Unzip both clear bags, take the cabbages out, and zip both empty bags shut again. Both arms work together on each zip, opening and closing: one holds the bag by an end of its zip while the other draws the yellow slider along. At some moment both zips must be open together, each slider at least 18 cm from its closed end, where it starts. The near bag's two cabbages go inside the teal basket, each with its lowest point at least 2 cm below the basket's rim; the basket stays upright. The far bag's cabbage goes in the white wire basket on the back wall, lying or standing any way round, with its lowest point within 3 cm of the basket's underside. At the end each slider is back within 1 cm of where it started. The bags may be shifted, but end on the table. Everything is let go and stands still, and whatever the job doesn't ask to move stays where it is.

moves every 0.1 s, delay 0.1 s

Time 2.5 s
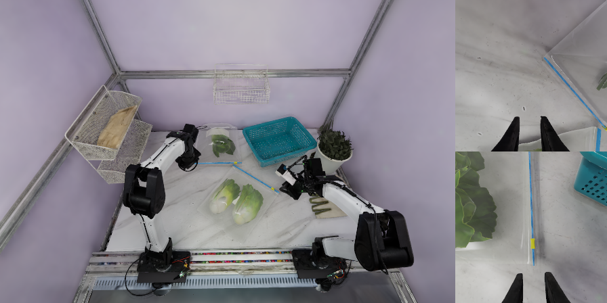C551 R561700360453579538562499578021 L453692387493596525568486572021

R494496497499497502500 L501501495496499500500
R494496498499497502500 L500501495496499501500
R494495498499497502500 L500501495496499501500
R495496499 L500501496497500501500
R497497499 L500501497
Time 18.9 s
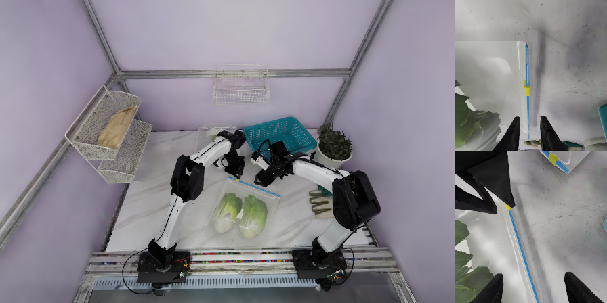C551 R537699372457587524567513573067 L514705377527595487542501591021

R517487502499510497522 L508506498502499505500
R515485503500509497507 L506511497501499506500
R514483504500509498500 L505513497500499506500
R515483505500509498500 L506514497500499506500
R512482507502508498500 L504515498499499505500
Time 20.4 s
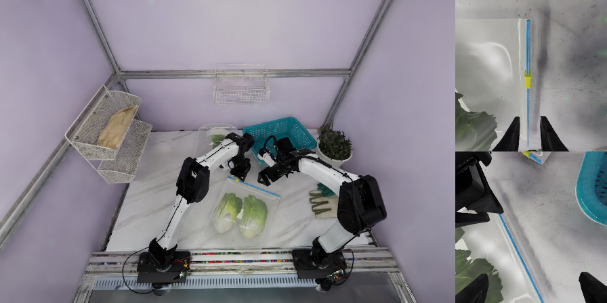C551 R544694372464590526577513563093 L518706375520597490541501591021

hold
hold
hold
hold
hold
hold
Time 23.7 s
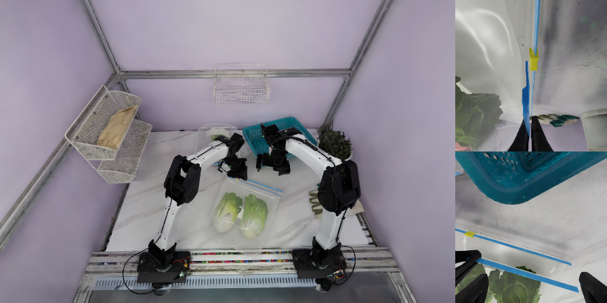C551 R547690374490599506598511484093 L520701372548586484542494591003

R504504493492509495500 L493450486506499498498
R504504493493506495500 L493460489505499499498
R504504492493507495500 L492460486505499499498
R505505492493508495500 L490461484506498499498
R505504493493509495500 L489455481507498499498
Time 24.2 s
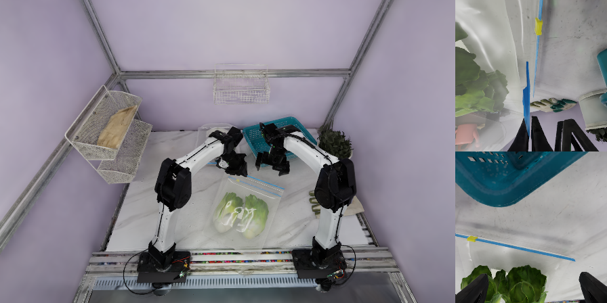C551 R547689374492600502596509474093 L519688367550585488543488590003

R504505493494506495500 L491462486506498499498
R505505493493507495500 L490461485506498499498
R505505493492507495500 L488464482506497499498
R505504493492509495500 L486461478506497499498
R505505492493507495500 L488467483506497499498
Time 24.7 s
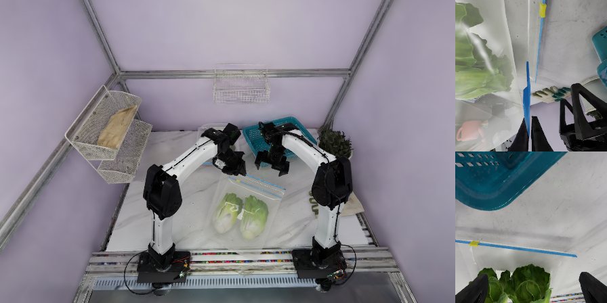C551 R547689375493600499594506465093 L516675361553585492543481588003

R500505480494504496500 L487466481506497499498
R494506469495502496500 L486469479506496499498
R490507460496501497500 L484466473506496499498
R492501468498500498500 L486472479505496499498
R491496471 L485472478505496499498
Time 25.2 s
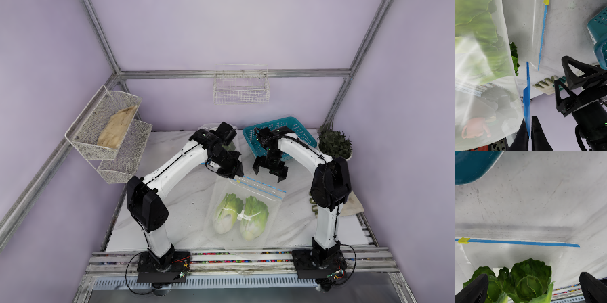C551 R545692367496600492592500462093 L512663351555583498543474586003

R490497471 L485475477505496499498
R488501462 L483472471506496499498
R490501470 L485477477505496499498
R491500472 L483478476505496499498
R491501471 L483481475505496499498
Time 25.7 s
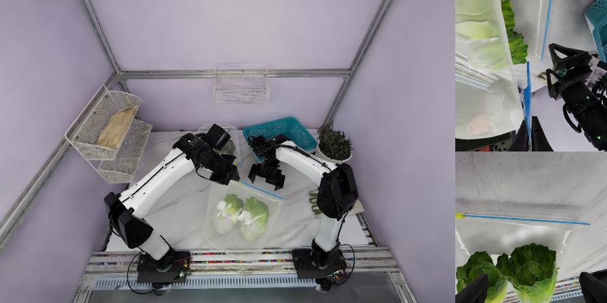C551 R540691357496600493593501462093 L508654341557582503542468585003

R489502463 L481479470506496498498
R491500470 L483483477505495499498
R491500469 L482484476505495499498
R490501465 L483486476505495499498
R490502462 L484488477505495499498
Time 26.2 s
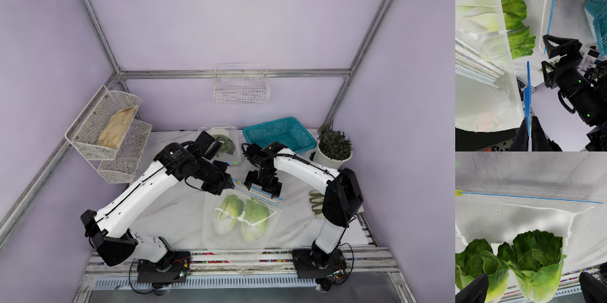C551 R535691347496600494592501462093 L503648330560580507542461582003

R487501459 L483489476505495499498
R489502462499503499500 L484491480504494499498
R491503463499503498500 L486493484504494499498
R496502473499503498500 L489495491502494500498
R498502478499503499500 L492497497502494500498
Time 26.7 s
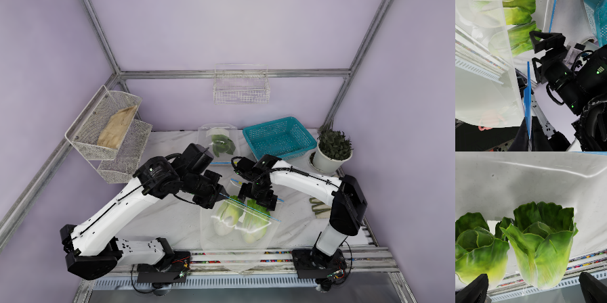C551 R528691333496600494593501463093 L498644319562578511541456580003

R499502480499503499500 L494498501501494501498
R499502478 L494498501502495500498
R499502479 L493498501502495500498
R501502482 L493498500502495500498
R502502484 L494498501502495500498
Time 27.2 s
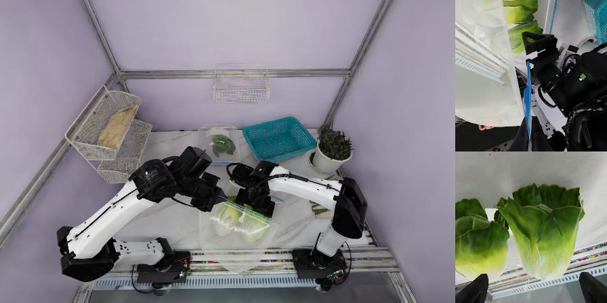C551 R525692327496600494592501461093 L498644317562578512541456580003

R503502485 L494498501502495501498
R503501485 L494498502501495500498
R503502485 L494498502501495500498
R504501487 L494499502501495500498
R506502490 L494499502502496500498
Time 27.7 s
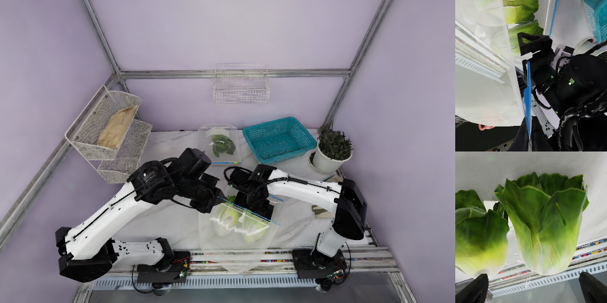C551 R523692324496600494592502461093 L497644316562577512540455580003

R507502492 L495499502502496500498
R507502492 L496499503501496501498
R507501492 L496499504501496501498
R507501492 L496499504501496501498
R506501494 L496499503501496501498
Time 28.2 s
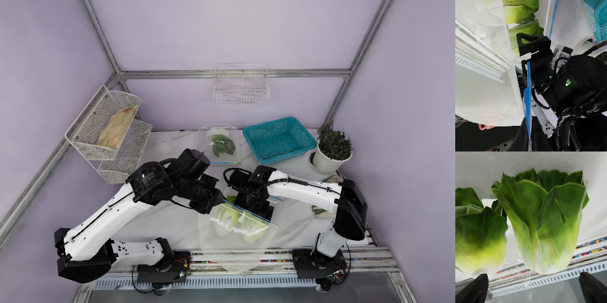C551 R523692323496600494592501460093 L497643316562577512540455580003

R505501496 L497499503501496500498
R504501498 L497498502
R503501498 L498498502
R502500499 L499498501
L500498501
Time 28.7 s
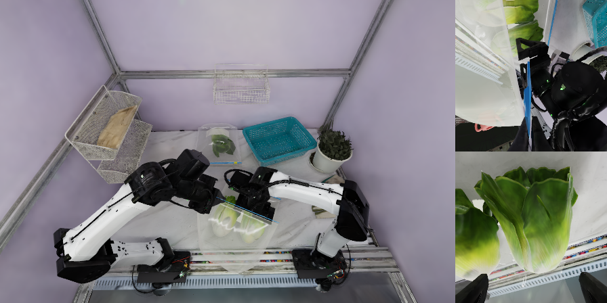C551 R524692322497600493592500460093 L496644316561578514537456582003

hold
hold
hold
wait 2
R498514497
R496527494
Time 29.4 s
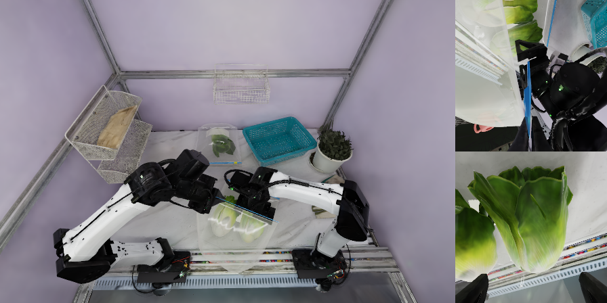C551 R524692322497600493592500460093 L496643317561578515537455581003

R495530495
R490528498502500502500
R487526502502500503500
R488526501
R490522502
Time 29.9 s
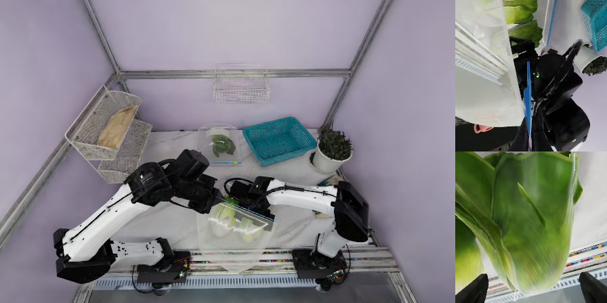C551 R525702318498600493592499462093 L496643317561578515537455581003

R491519503
R493518503
R494518502
R495518502
R495516502
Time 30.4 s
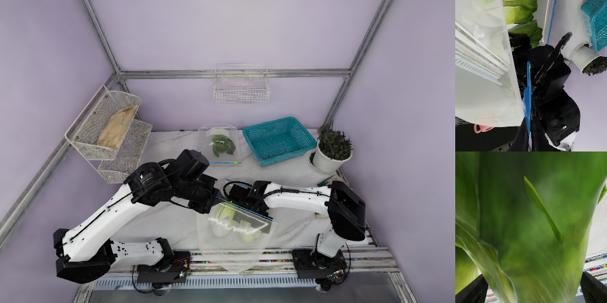C551 R524707318497600493592500462093 L496643317561578515537455581003

R496516502
R497516502500499499500
R497514502
R497512502
R497509501
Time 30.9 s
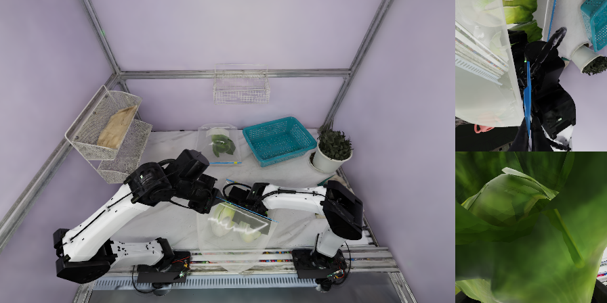C551 R523710318497600493592500462093 L496643317561578515537455581003

R498508501500499499495
R498508501500499499495
R498508501500499499494
R499507501500500499494
R499504501500500500494
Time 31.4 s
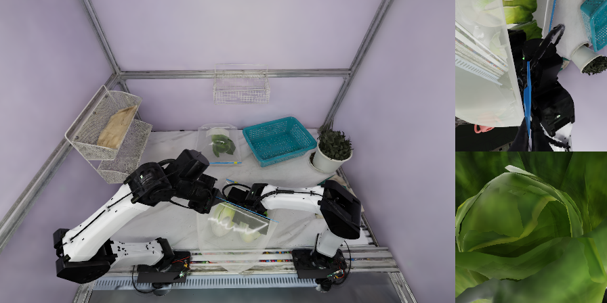C551 R523711318497600493592500462087 L496643317561578515537455581003

R500502501500500500494
R500500501500500500494
R500500500500500500494
R501500500500500500494
R500500500500500500494
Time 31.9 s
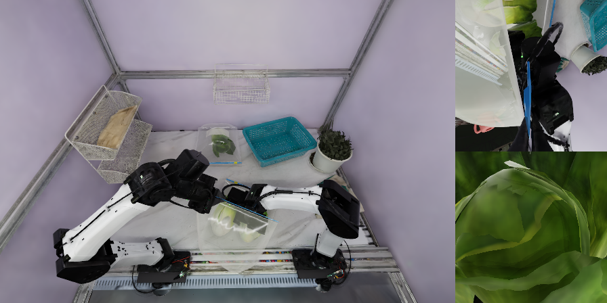C551 R522712319497600493592500462076 L496643317561578516537454581003

R500500500500500500494
R500500501500500500494
R500500500500500500494
R500500500500500500494
R500500500500500500494
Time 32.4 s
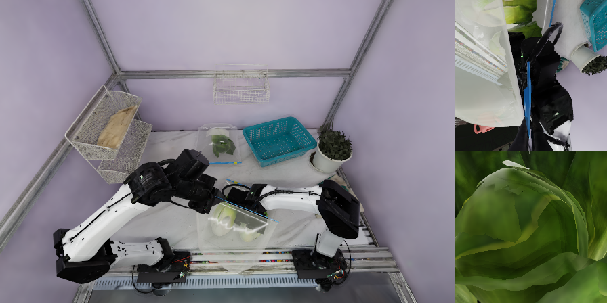C551 R522712319497600493592500462069 L496643317561578516537454581003

R500500500500500500494
R500500500500500500495
R501500500500500500495
R500500500500500500507
hold
hold
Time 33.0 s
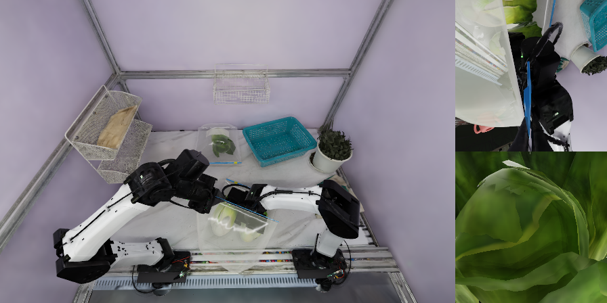C551 R522712319497600493592500462067 L496643317561578516537454581003

hold
R504484508
R507468515
R510455522
R510446526
R516448532504495501500 L499503499
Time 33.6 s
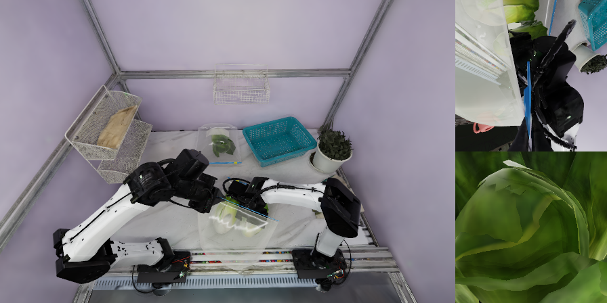C551 R523706323498600493592499461067 L496643317562577516536454581003

R522453538506491499500 L499503499
R525463541507489498500 L499503499
R525471541508488498500 L499503499
R522476540509487498500 L499503499
R520478540509487498500 L499503499
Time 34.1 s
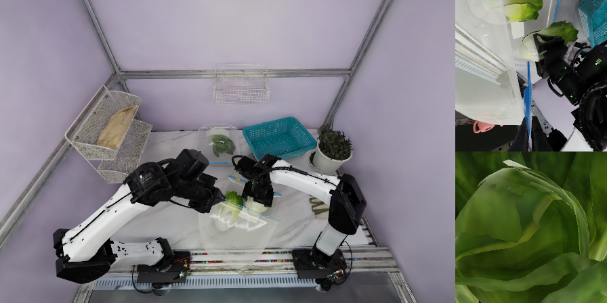C551 R530693339497600499595502467067 L496643317562577516536454581003

R518478542510487499500 L499503499
R517480544510487498500 L499503500
R517482544509487498500 L499503500
R516483545509487498500 L499503500
R517482545509488498500 L499503499
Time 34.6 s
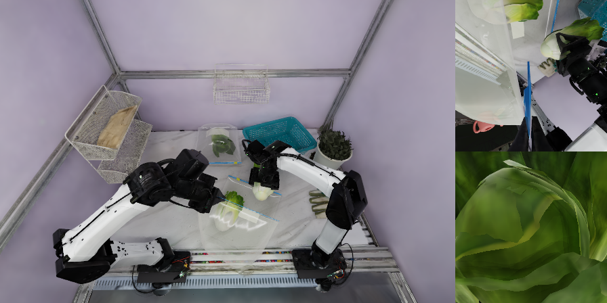C551 R537687355498600508598504480067 L496643317562577516536453581003

R517482546510488499500 L499502500
R516483546510488499500 L499502500
R516484546510488499500 L499502500
R515485547510488499500 L500502499
R514485549510489499500 L500502499
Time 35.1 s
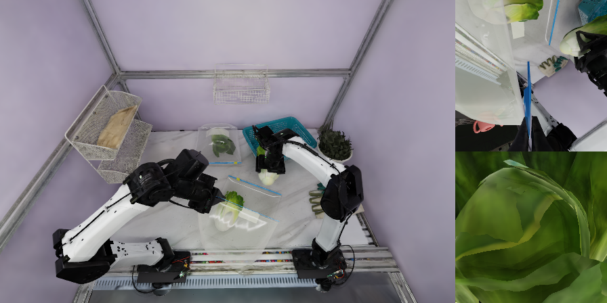C551 R544683371498599516600503492067 L496643317562577516536454581003

R513485551511489500500 L500502499
R513485551511489500500
R514486551511489500500
R513486551511490501500
R513486552511490501500
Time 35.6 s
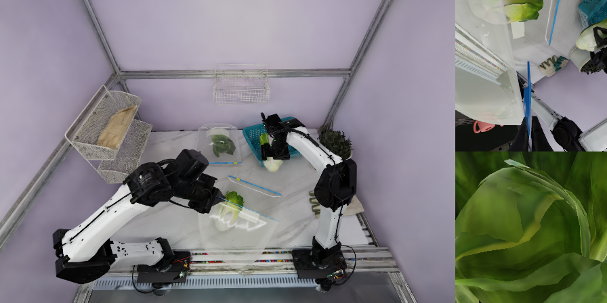C551 R551681388498597523600502504067 L496643317562577516536454581003

R512486551511489502500
R510487548511490502500
R505488536509491502500
R503488532509492503500
R501487529508493503500
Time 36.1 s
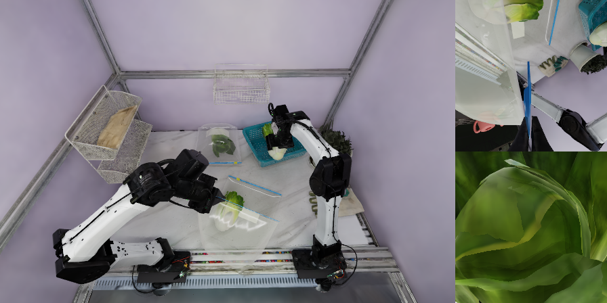C551 R558680404497595530599499513067 L496643317562577516536454581003

R501487529508494503500
R502488527508495503500
R502489522506496503500
R501489519506497503500
R500489518506497503500
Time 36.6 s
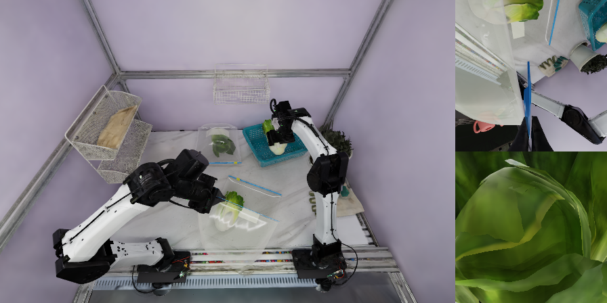C551 R560679411495594533598498519067 L496643317562577516536454581003

R500490515505497503500
R501490516505498503500
R501490516505498503500
R500491513504499503500
R498491509504499503500
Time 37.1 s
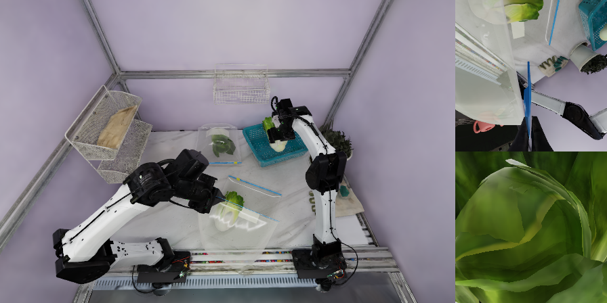C551 R561679415494593536598498521067 L496643317562577516536454581003

R498491507504499503500
R498491506503499503500
R497491506503499503500
R498491506503500504500
R498492506503500503500
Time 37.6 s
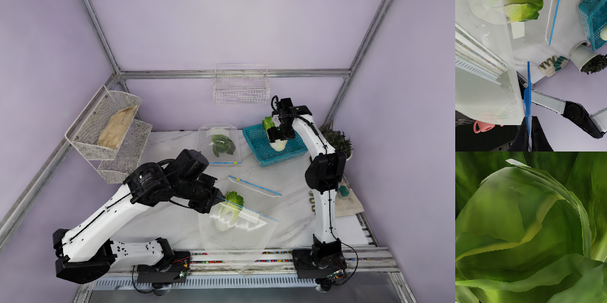C551 R561678416493593536598498522067 L496643317562577516536454581003

R499495505503500502500
R499496504
R498497503
R499498502
hold
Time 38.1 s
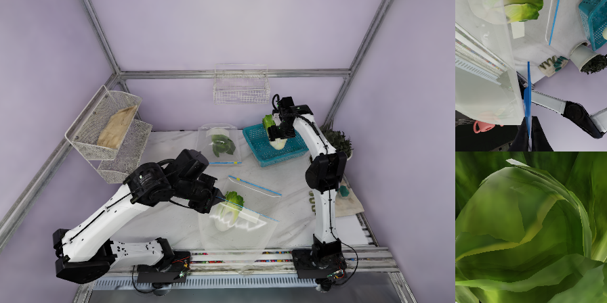C551 R561677417491592538598500522067 L496643317562577516537454581003

hold
hold
hold
hold
R500499499
